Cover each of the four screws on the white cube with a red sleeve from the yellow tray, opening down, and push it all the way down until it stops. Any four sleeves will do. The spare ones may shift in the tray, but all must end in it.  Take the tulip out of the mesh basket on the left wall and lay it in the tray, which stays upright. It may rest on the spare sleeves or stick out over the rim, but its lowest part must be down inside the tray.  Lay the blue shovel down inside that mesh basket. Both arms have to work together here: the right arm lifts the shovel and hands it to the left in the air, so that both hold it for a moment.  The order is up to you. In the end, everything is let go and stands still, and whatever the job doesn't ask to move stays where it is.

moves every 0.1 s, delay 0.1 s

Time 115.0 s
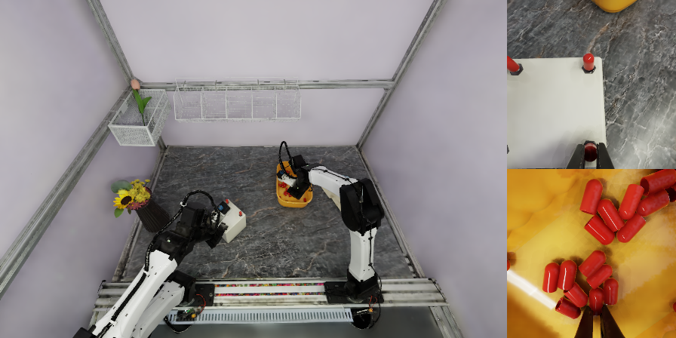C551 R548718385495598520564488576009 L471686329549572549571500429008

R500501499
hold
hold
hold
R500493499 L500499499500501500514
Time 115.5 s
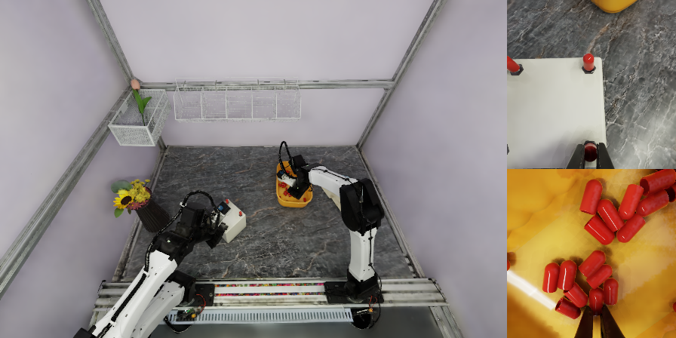C551 R548718386495598521564487575009 L471686329549572549571500429008

R501485499 L500498500500501500514
R501470498 L500498500500501500510
R502455498 L500497501
R501452499 L500496501
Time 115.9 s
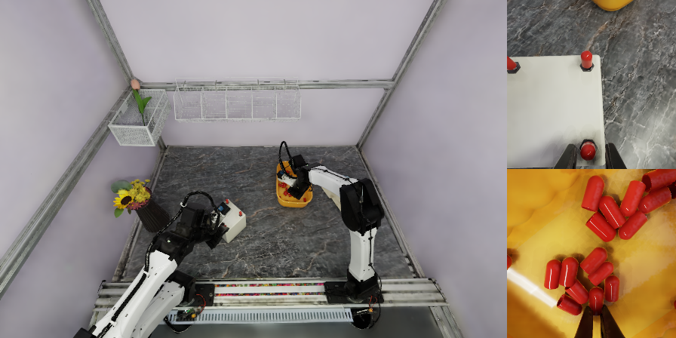C551 R548716384496598518564489576009 L471687328549572548570499429022

R500444497503499503500 L500495502
R500439493504498505500 L500493502
R499443492504498505500 L500493502
R492448489505495511500 L501477502
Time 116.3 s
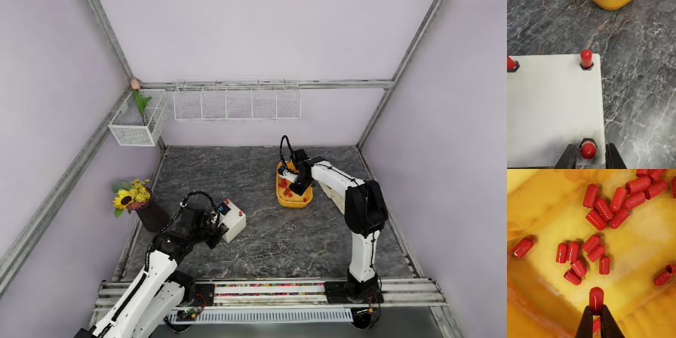C551 R548705383495598519564489576009 L471687328549573547570499429022

R485455485506492516500 L501462503
R479462480507489521500 L509454507503505498500
R475467477508487525500 L516458509503510496500
R471468481509486527500 L525473510501517495500
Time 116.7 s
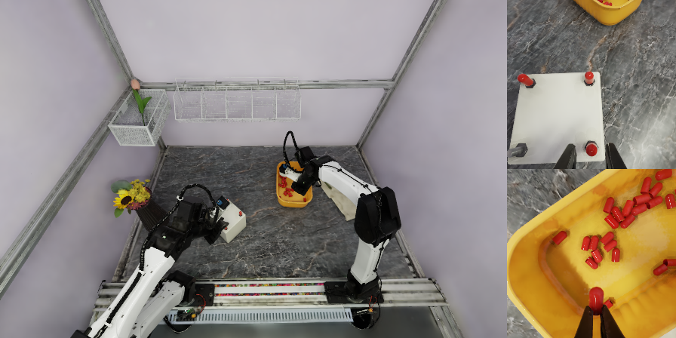C551 R544698376480596520559495581009 L473675330552571548568500427022

R469466484511486529500 L531482512502522493500
R468464487512486530500 L535483514504525491500
R468463486512486531500 L537480516507527489500
R467461487512486531500 L540474518509528487500
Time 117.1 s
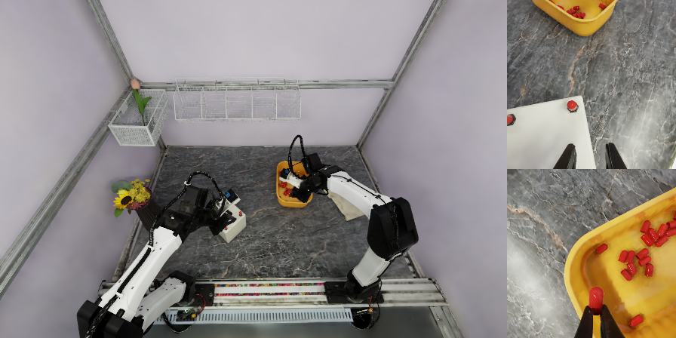C551 R538694368455587521549505587009 L481675335564570532551492414022

R467460486513486531500 L541472520510528486500
R467459485513485531500 L541473519510528486500
R468459484513485531500 L540474517510529486500
R468457484513485532500 L540474515510528486500
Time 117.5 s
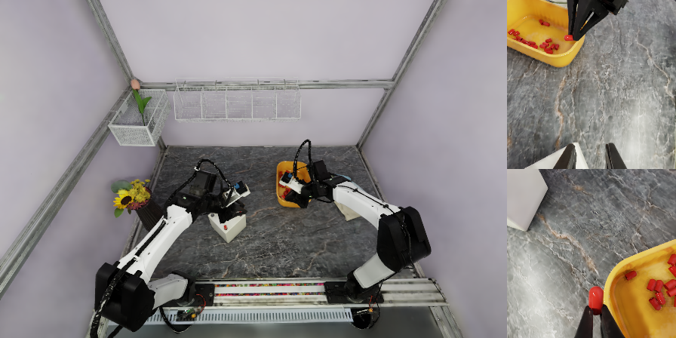C551 R530689361433572519537510592009 L492672342577561516527492404022

R469457483513485532500 L539475513509528486500
R469456482513486532500 L536473507507523489500
R469454482513486532500 L531472502506518491500
R469452481513485532500 L520478496503512494500
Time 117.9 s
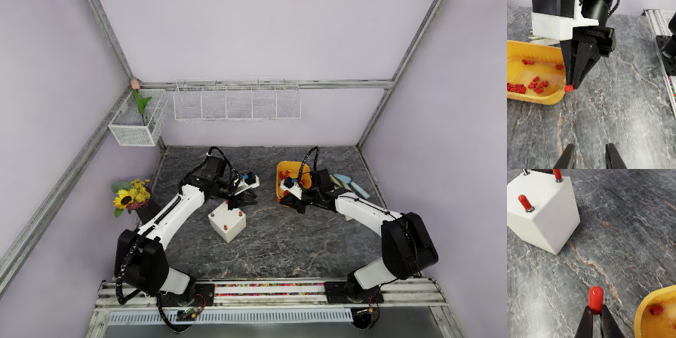C551 R524686355416552515525512596009 L502666349585553502505497400022

R469451479513485533500 L511485494501507496500
R471451480513486530500 L506493495499504497500
R474453482512487527500 L504496495499503498500
R477455487511489522500 L504496496499503498500
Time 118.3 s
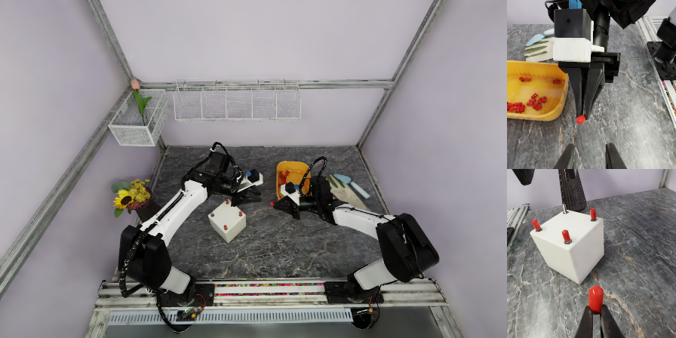C551 R517679348404528508511510599009 L504663348586550500501499400022

R481463491508492516500 L504497497
R485470493506495511500 L504497497
R487474494504496508500 L503498498
R489479495503497506500 L502498499
